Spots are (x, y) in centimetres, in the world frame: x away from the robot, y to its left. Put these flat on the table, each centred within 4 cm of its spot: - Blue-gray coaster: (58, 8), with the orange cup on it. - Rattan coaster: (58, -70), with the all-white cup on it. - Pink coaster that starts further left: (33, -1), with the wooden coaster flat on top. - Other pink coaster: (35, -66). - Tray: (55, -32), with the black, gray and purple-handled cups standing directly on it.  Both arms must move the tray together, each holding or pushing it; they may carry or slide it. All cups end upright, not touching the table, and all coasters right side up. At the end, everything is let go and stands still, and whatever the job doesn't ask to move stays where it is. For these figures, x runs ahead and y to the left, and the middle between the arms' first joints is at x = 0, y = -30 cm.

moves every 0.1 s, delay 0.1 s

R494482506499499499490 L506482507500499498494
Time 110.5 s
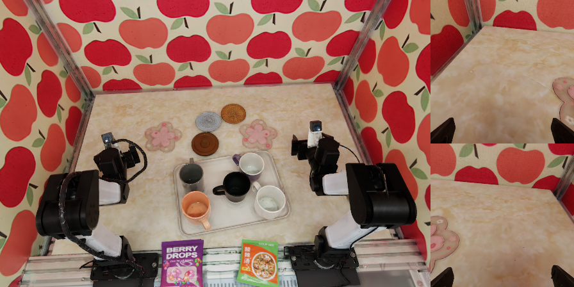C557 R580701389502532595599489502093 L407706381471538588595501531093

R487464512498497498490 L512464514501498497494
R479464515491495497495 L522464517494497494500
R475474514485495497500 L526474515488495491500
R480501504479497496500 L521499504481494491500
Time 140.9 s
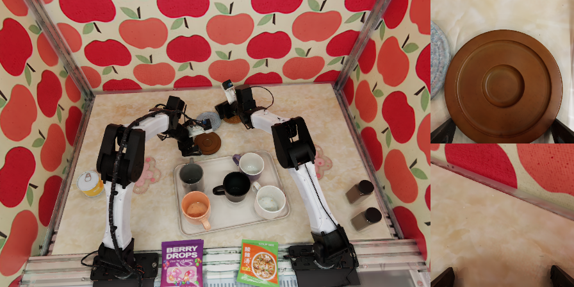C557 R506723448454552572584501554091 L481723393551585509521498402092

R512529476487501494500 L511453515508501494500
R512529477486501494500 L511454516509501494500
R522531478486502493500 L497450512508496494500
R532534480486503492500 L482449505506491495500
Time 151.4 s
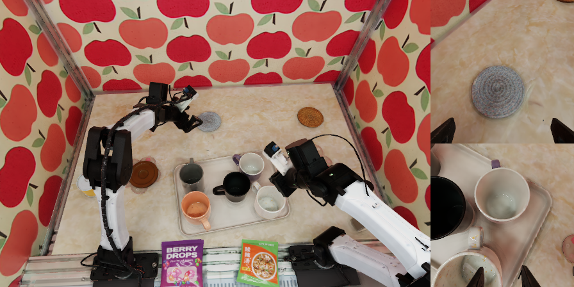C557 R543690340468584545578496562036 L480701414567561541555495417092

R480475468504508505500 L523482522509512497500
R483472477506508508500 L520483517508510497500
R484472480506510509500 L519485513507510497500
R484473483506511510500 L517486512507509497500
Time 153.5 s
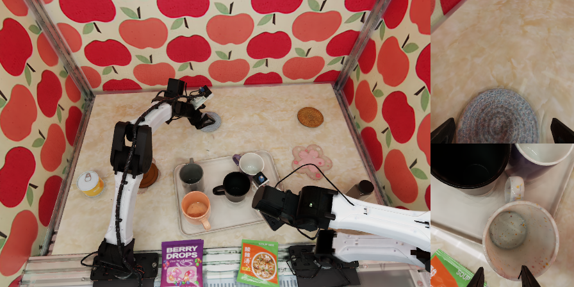C557 R537696319486589542583487555036 L492712423573562529543492410092

R482483504505500515500 L504475507509503497500
R482483504505500515500 L504475507509503497500
R482482504505500515500 L503475507508503497500
R482482504505500515500 L503477506507502497500
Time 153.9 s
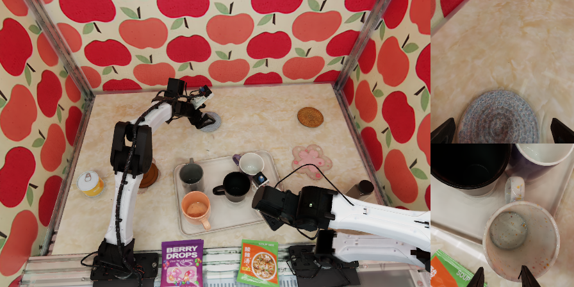C557 R537696319486589542583487555036 L493710424574560530542494409092

R482482504505500515500 L501482504506502498500
R482482504505500515500 L500487502504501499500
R482482504505500515500 L500488501503501499500
R482482504505500515500 L500488501503500499500
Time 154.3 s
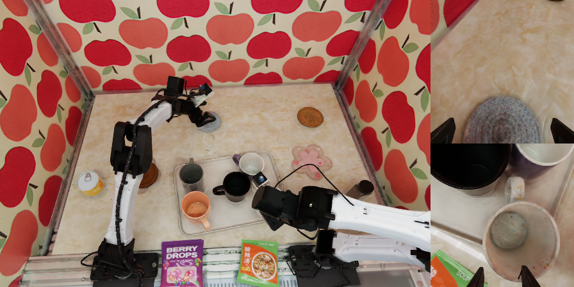C557 R537696319485589543583488555036 L493709425575559531541496409092

R484484503504500513500 L499488501
R487488503503500510500 L499488501
R491493502502500506500 L499489501
R493494501501500504500 L499489500
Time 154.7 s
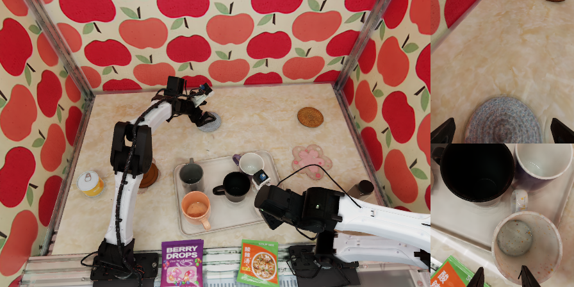C557 R534693320477586545584493554036 L493709425575559531541497409092

R494495501501500504500 L499489500
R495495501501500503500 L499489500
R495495501501500503500 L499489500
R495495501501500503500 L499489500
R495495502501500503500 L499489500
R495495502501500503500 L499489500
R495495502501500503500 L499490500
R495495502501500503500 L507497502
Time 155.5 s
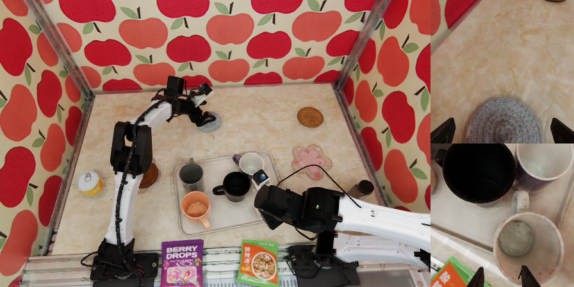C557 R534693319477586545584494554036 L493708425575558531541497409092

R495495502501500503500 L514505504
R495495501 L521513505
R496496501 L524522508
R497496501 L524532510
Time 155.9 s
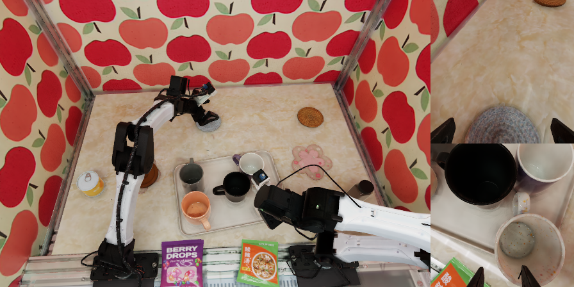C557 R533693320476586546584494554036 L499707426577555532538500407092

R498496501 L520541510497498502500
R498497500 L511536509496497502500
R498497500 L503531507497496502500
R498497500 L498527506497496502500
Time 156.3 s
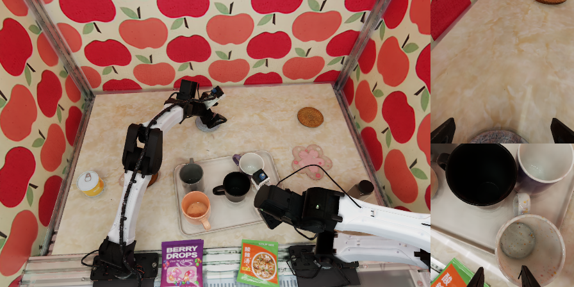C557 R533693320476586546584495554036 L505714427577556530536499407092

R498497500 L497528506498496501500
R498497500 L496533504497497502500
R498497500 L496534503496497502500
R498497500 L496535501496497502500
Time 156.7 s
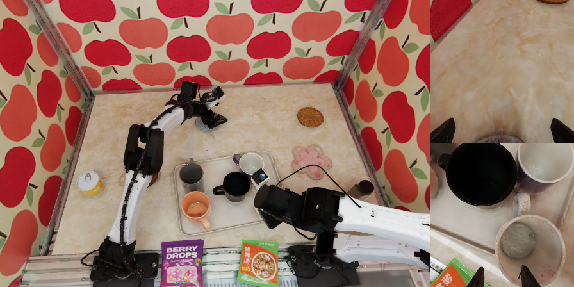C557 R533693320476586546584495554036 L505716428578555531537501407092

R499497501 L496534500496497502500
R499497501 L496533500496497502500
R499497501 L496535500495497502500
R499497501 L495534499495497503500
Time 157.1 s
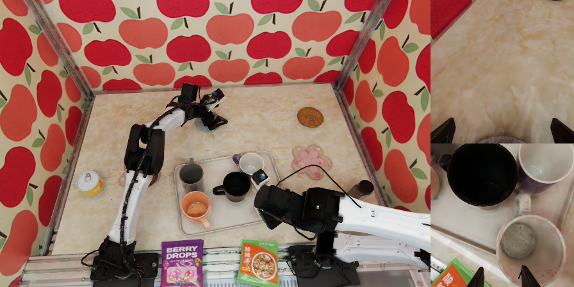C557 R533692320475585546584495554036 L506718429578554532537502407092

R499498501 L495532499495497503500
R499498501 L495526499495497503500
L495523499495497503500
L495523499495497503500
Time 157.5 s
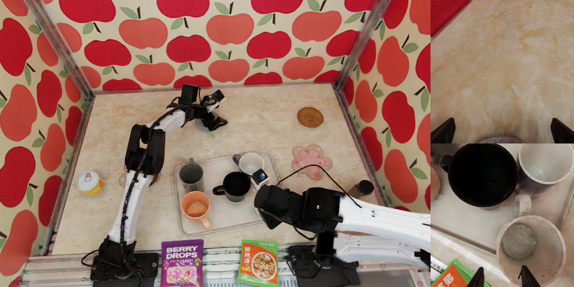C557 R533692320475585546584495554036 L506719428578554532537501407092

L495523499495497503500
L495523499495497503500
L495523499495497503500
L496522498495497502500
L497518498496498502500
L498510498497499501500
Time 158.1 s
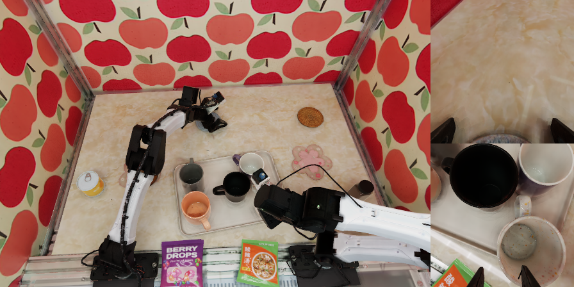C557 R533692320475585546584496554036 L505722429576556532538500408092

L498508498497499501500
L498509498497499501500
L498508498
L498508498
L498508498497499501500
L498509498497499501500
L498509498497499501500
L498508498
L498508498
L498508498
L498508498
L498508498
L498508498
L498508498
L498508498
L498508498
L498508498
L498508498
L492515494494498503500
L485521490491498505500
L474523496491495506500
L463524501492493507500
L452522503492491506500
L444522505492490506500
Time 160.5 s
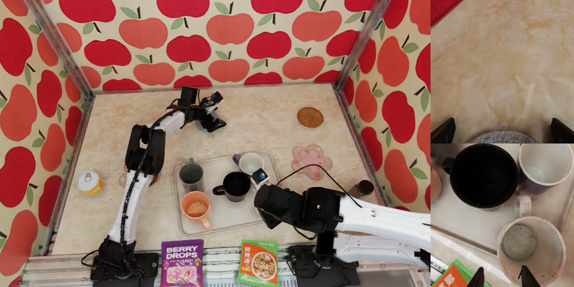C557 R533692320475585546584496554036 L500722430576555534540500408092

L437522504492490507500
L434522503491489507500
L445522499491491507500
L446522497491491507500
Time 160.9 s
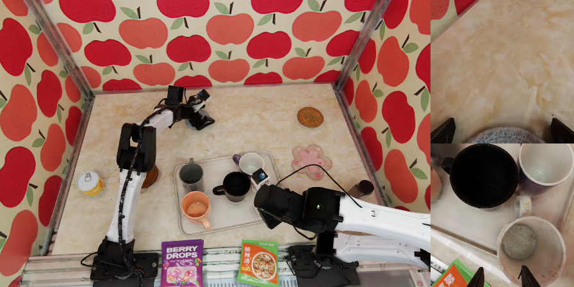C557 R533692320475585546584496554036 L488722434574555538546500411092

L446521496491491507500
L452522494491492507500
L446521495491491507500
L442521495491491507500
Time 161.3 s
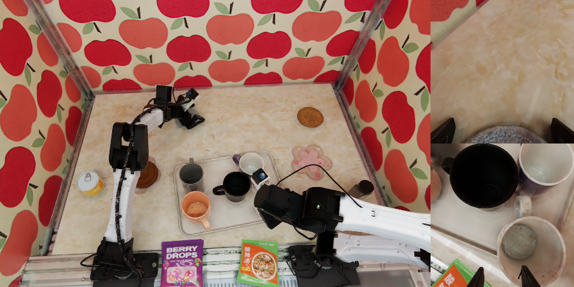C557 R533692320475585546584496554036 L478722435573555541550500413092

L449521493491492507500
L446521493491491506500
L444521492491491506500
L452521491491492506500
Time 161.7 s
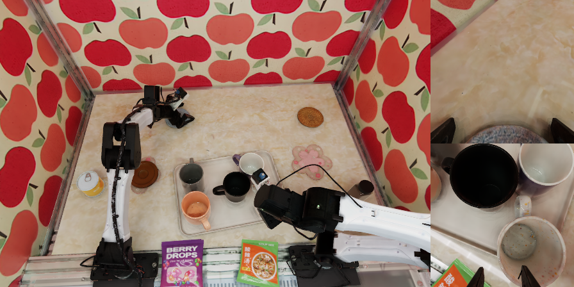C557 R533692320475585546584496554036 L466722437571555544553499416092

L447521491491491506500
L444521490491491506500
L451521489491492506500
L447521489491491506500
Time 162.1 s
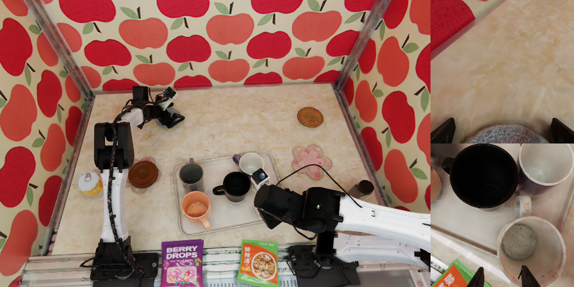C557 R533692320475585546584496554036 L454722438569554548558499418092

L445520488491491506500
L452521487491492506500
L448520487491491506500
L445520486491491506500
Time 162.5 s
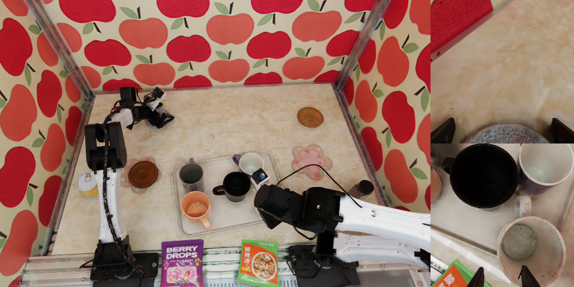C557 R533692320475585546584496554036 L443722438567554551561499421092

L452520486491492506500
L448520485491491506500
L445520484491491506500
L452520484491492506500
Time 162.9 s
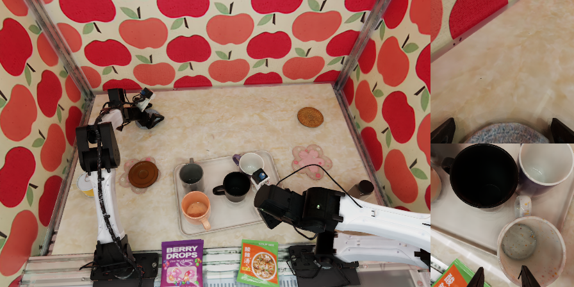C557 R533692320475585546584496554036 L432722437565554554565498424092

L450519484492492506500
L453518485492492506500
L455517485492492506500
L464517486492494506500
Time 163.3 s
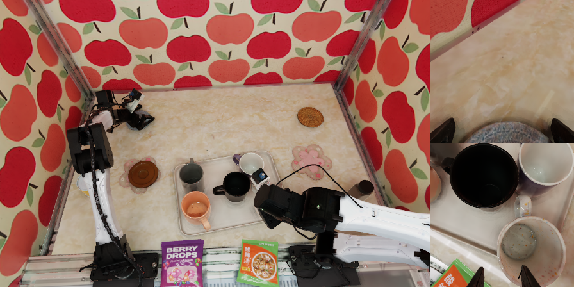C557 R533692320475585546584496554036 L422722436562554557568498427092

L467516487493494506500
L470514487493495505500
L472513488494495505500
L472513488494495505500
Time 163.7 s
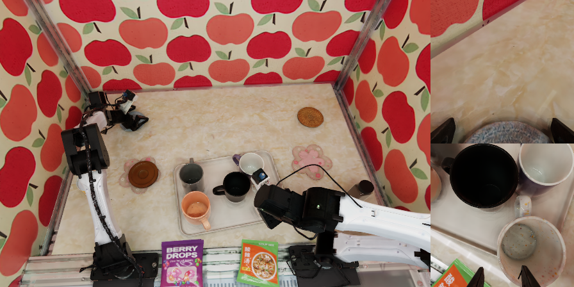C557 R533692320475585546584496554036 L417722435561554558570498428092

L476513489494496505500
L478511490495496504500
L479510491495496504500
L479508491496497504500
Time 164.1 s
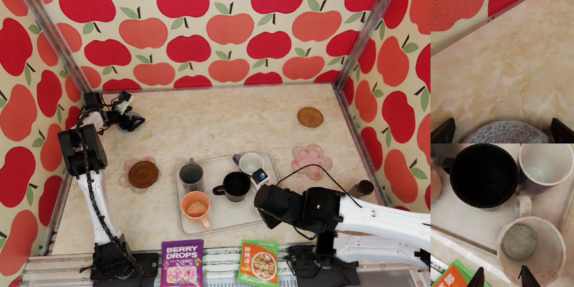C557 R533692320475585546584496554036 L413722434560555558571498429092

L483507492496497503500
L486505494497498503500
L489505494497498503500
L490505495497498503500
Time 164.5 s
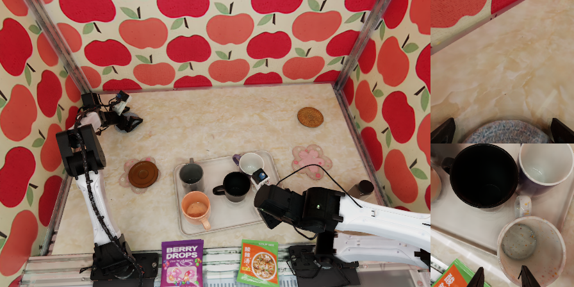C557 R533692320475585546584496554036 L412722434560555558571498430092

L490506495497498503500
L490505495497498503500
L490505495498498503500
L491505495498498503500
L491506495497498503500
L491506494497498503500
L492490498501499502460
L492474503506501502460
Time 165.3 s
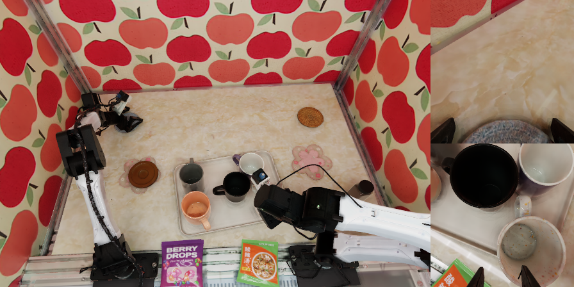C557 R533692320475585546584496554036 L412721434560554559571498429074

L493461506510501503462
L494448509514502503483
L495444507513502503491
L497439505513502503500
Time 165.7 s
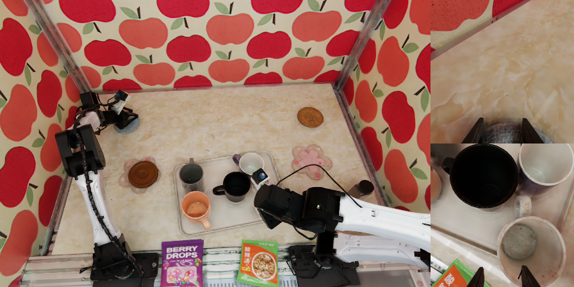C557 R533692320475585546584496554036 L411721434560554559571497430037

L503433493512502503500
L509428483512501504500
L511430481512501504500
L514434481512501505500
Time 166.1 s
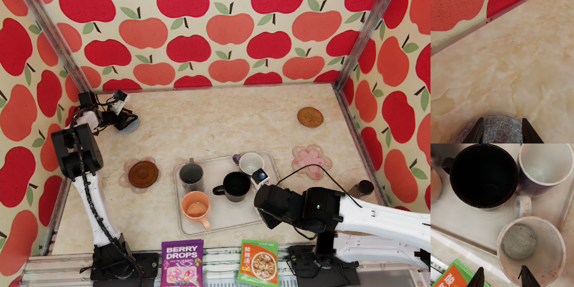C557 R533692320475585546584496554036 L413715427560556558572495431036

L516441480512500505500
L520448473510500505500
L522449472510500506500
L521447474511500506500
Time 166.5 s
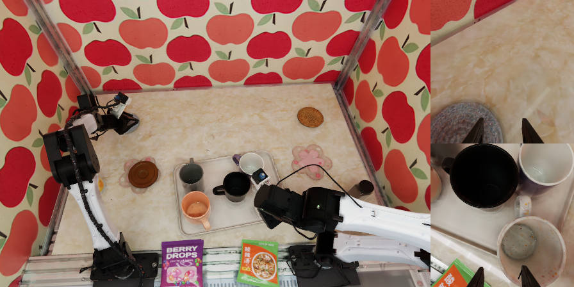C557 R533692320475585546584496554036 L419710416558559556573493432036

L520448474511499506500
L520451473510499506500
L520454472509499506500
L521456471509499506500
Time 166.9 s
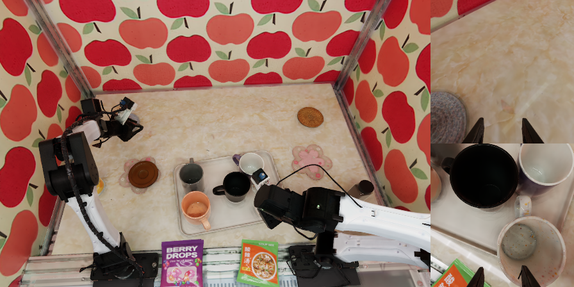C557 R533692320475585546584496554036 L427704402554564555575494434036

L514460483510499505500
L514462482509499504500
L515464479508498504500
L519464470507498504500
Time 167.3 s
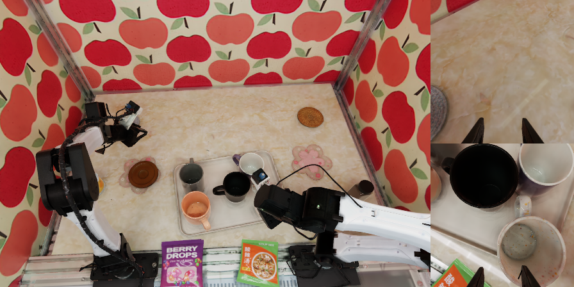C557 R533692320475585546584496554036 L431702395551567555577494436036

L516463480509500504500
L515463480508499504500
L515467476506498504500
L519470466504498503500
